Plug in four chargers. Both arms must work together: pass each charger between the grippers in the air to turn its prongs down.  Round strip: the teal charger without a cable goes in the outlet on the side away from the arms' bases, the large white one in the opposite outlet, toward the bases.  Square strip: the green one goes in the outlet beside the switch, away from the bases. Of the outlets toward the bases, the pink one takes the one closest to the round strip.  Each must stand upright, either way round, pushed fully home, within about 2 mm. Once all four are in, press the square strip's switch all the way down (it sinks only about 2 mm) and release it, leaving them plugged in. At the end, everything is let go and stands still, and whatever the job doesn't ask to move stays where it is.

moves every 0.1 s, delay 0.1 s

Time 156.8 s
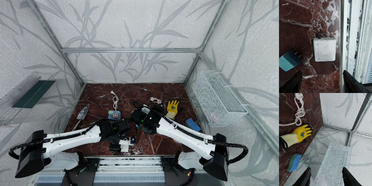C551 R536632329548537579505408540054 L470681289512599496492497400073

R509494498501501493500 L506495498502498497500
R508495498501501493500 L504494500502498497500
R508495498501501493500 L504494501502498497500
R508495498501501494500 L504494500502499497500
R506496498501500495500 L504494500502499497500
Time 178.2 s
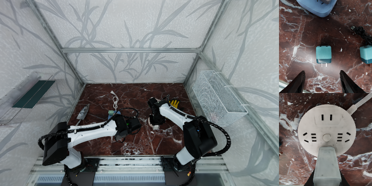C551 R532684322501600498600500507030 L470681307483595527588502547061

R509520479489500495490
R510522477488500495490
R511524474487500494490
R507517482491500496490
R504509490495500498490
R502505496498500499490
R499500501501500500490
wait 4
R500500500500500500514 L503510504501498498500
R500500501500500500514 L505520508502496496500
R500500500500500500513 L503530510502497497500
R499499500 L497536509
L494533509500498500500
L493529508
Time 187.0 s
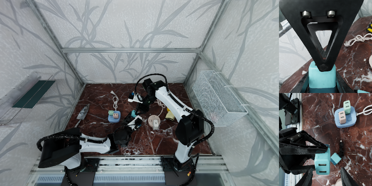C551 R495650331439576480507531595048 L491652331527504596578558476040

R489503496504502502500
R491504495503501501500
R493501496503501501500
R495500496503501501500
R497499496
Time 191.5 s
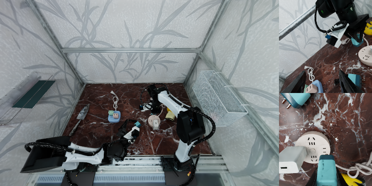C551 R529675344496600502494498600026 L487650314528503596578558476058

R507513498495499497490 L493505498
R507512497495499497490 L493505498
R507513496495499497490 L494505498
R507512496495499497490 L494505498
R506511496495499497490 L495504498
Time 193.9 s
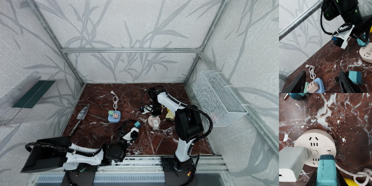C551 R532681342499600497493503600026 L486651314526503596577559477058

R497502505
R497502504
R497502504
R497502504
R498502503
R498502502
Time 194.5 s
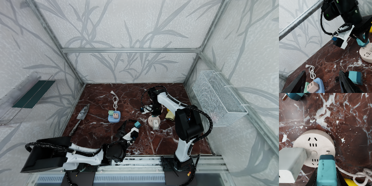C551 R531681343499600498493502600026 L486651314526503596577559477058

R499502501
hold
hold
hold
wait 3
R500503499498500499490 L497502504496502502486
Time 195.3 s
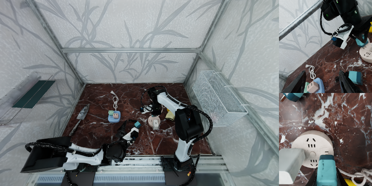C551 R531681343499600499492501600026 L486651314526503596577559477058

R500504499 L494504508492503505486
R500505499 L490506513487505508477
R500503501499500499490 L487508518482506510484
R500503501 L488513520479508513477
R500504500499500499490 L489517519476510515485
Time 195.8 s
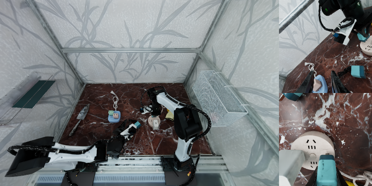C551 R531683343500600497492503600026 L482652318529516594572562468026

R500504500 L488521517475511517477
R500504499498500499490 L488521515474512517484
R501506499499500500490 L488519513474513516500
R500508500501500501490 L488516512474513515500
R501510499 L488513511475513515500
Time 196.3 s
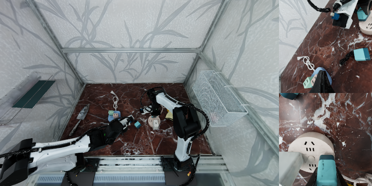C551 R531685343500600496492504600026 L475659328529548582556561444000

R502512497 L489512511475514515500
R503514494498500500490 L489514511475514515500
R504517492496501499490 L487516510474514516500
R505517491494501498490 L486515509475514515500
R506521487492501497490 L486513509475514515500
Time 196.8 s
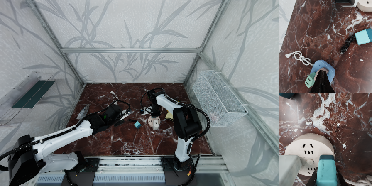C551 R531687343499600498492502600026 L468665337524578558538547421000

R507525484491501497490 L485512509475514515500
R508529481489501496490 L484511509475514515500
R510532478488501495490 L482510508475514514500
R511535476486501495490 L481510507475513514500
R508525483490501496490 L480510506475513514500
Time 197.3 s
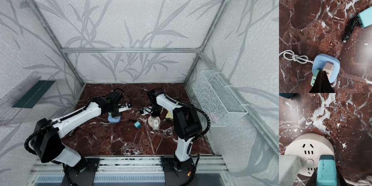C551 R531687343500600498492502600026 L462670345514594531522527406000

R504514491494501498490 L479511506474513515500
R502509495497501499490 L477512504474512515500
R501503500500501500490 L477511502475511514500
R500502501 L480508495479509511500
R501502500 L483507492482508509500
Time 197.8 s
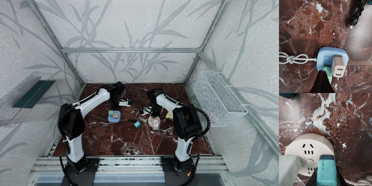C551 R531687343500600498492502600026 L458675353500600507509507401000

R501502499 L485506490485506507500
R501502499 L486506493487505506500
R501502499 L487507495489504505500
R501502500 L489504496491503504500
R501502499 L490503495494502503500
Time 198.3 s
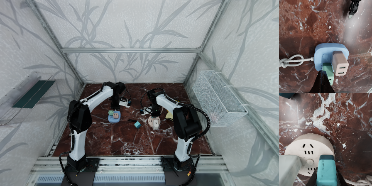C551 R531687343500600498492502600026 L455678352494600494503495400000

R501502499 L492504494495501502500
R501502499 L492506494496501502500
R501502499 L492507494496501502500
R501502499 L492506495496500502500
R501502499 L493503497497500502500
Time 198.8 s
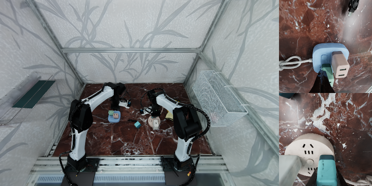C551 R531687343500600498492502600026 L454680352492599492502492400000

R501502499 L493502497497500502500
R501502499 L493502496497500502500
R501502499 L493502496497500502500
R501502499 L493502496497500502500
R501502499 L493502496497500502500
R501502499 L494501495497500502500
R501502500 L496502495497500501500
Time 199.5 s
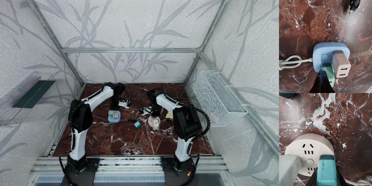C551 R531687343500600498492502600026 L453680352492599492502492400000

R501502499 L498501496
R501502500 L499501498
R501502499
R501502499
R501502500
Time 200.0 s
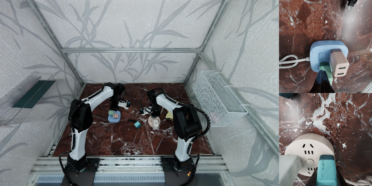C551 R531687343500600498492502600026 L452681351491599489502490401000

R501502499
R501502499500501500514 L501502500499502501500
R501502500500501500513 L501506499498504502500
R501502499500501500512 L502510501498504503500
R501500500 L504512503500504502500
L504512504501503501500
L503512505503502500500
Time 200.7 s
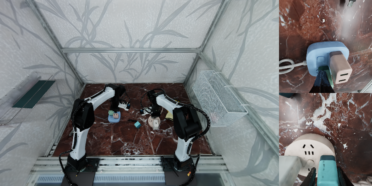C551 R531688342500600498492502600038 L451685350488598486500485401000

L502513503503501500500
L501515501
L502512502
L502510503503501500500
L502507503503501500500
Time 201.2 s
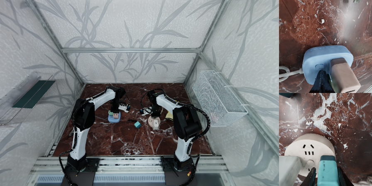C551 R531688342500600498492502600038 L451690349487598485500485401000

L502506502
R500492501 L501505501
R500485501 L501505500501501500500
R499470502 L501508499500501501500
R499456503 L501512499
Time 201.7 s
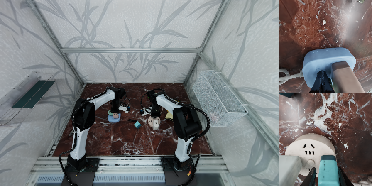C551 R531687342500600497492503600038 L451692349488598485500485401000

R499449503 L501521497498501501500
R501449499 L500531495496501502500
R502463495 L501530495496501502500
R502474493 L501539493495501502500
R502483493 L499545491493501503500
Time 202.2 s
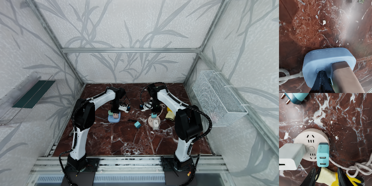C551 R530674344499600499492501600038 L451692349488598485500485401000

R501484497 L499550489492501503500
R500484500 L499550489492501503500
R500484502 L499554488492501503500
R500484502 L499556489492501503500
R500484502 L499559488491501503500
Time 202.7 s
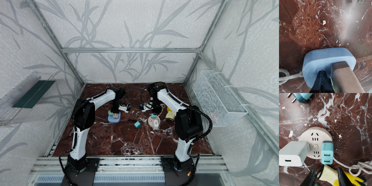C551 R531673343500600496492504600038 L451692349488598485500485401000

R499484502 L499562487491501503500
R499485501 L499564486490501503500
R499485501 L499565486490501503500
R500485502 L498566486490501503500
R500485502503500502500 L499566486490501503500
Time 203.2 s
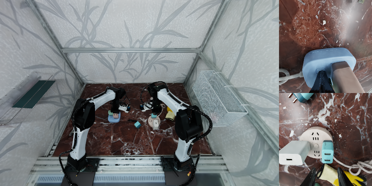C551 R531673343500600496492504600038 L451692349488598486500485401000

R499485502503500502500 L499566485490501503500
R499486502503500502500 L499566485490501503500
R499487502 L499566486490501503500
R499491501 L499566486490501503500
R500496500 L499566486490501503500
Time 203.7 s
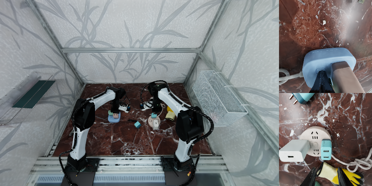C551 R531670343499600499492501600038 L451692349488598486500485401000

L499566485490501503500
L499566486490501503500
L499566486490501503500
L499566486490501503500
L499566485490501503500
L499566486490501503500
L499566486490501503500
L499566486490501503500
L499566486490501503500
L499566485490501503500
L499566486490501503500
L499566486490501503500
L499566486490501503500
L499566485490501503500
L499566486490501503500
L500554489492501503500
L500542492494501502500
L501531495496501501500
L501522497498501501500
L501514497499501501500
L501506498500501501500
L502493500
L504481502
L506468504
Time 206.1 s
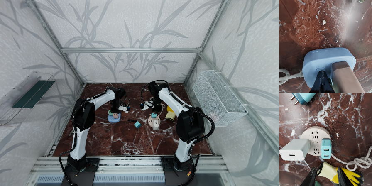C551 R531669343499600499492501600038 L451691349488598485499485401000

L507459505502501500500
L506458504504501499514
L505460500506501498513
L504464499508501497537
L506462501511501496527
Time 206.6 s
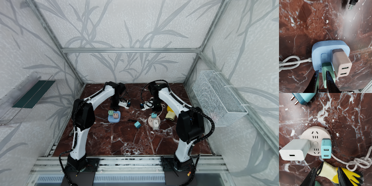C551 R531669343499600499492501600038 L452681352489599488499488401025

L506462502511501496514
L506468502510501496500
L505477502508500497500
L505482502506500498500
L504483502506500498500
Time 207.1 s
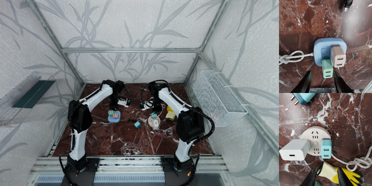C551 R531669343499600499492501600038 L453675352491599493499493400039

L504483502506500498500
L504483502506500498500
L504483502506500498500
L504485502506500498500
L503489502504500499500
L502496502
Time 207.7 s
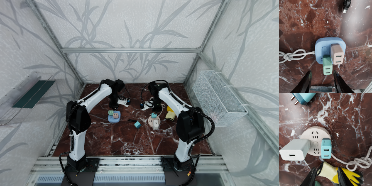C551 R531669343499600499492501600038 L454671352492600497498497400039

L501501502
L501502503
L501502502
L501502502
L501503501
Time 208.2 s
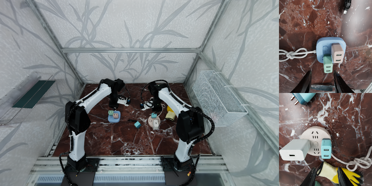C551 R531669343499600499492501600038 L454670353493600499498499400039

L501503501
L501503501
L500503500
L500504500
L500504500
L500504500
L500504500
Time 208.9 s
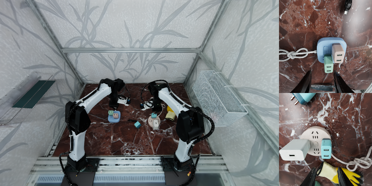C551 R531669343499600499492501600038 L454670353493600499498499400039

hold
hold
hold
hold
hold
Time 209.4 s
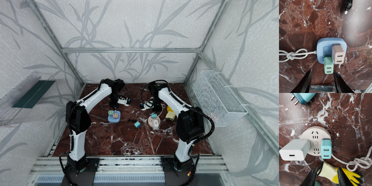C551 R531669343499600499492501600038 L454670353493600499498498400039

hold
hold
hold
hold
hold
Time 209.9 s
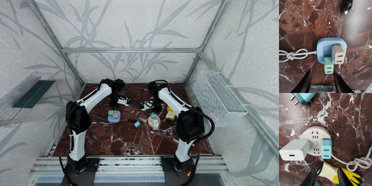C551 R531669343499600499492501600038 L454670353493600499498498400039

hold
hold
hold
hold
hold
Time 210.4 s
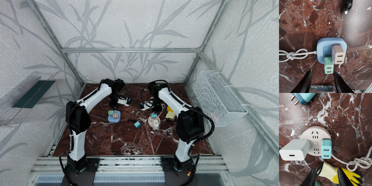C551 R531669343499600499492501600038 L454670353493600499498498400039

done
